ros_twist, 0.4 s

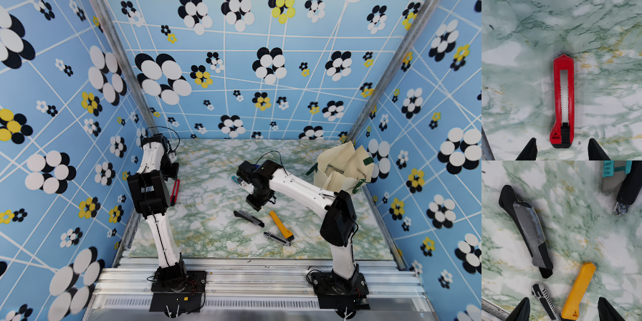R 271 -4 130, 10 -1 -100, 73 -68 8, 54. L 415 412 90, 0 0 -100, 0 -100 0, 42. Camera -120 71 885, 64 0 -77, 1 -100 0

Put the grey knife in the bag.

right_twist: {linear: {x: -0.026, y: 0.055, z: -0.076}, angular: {x: -0.02, y: 0.14, z: 0.31}}
right_gripper: {position: 0.055}
left_twist: {linear: {x: 0.001, y: 0.000, z: 0.000}, angular: {x: 0.01, y: 0.00, z: 0.00}}
left_gripper: {position: 0.043}
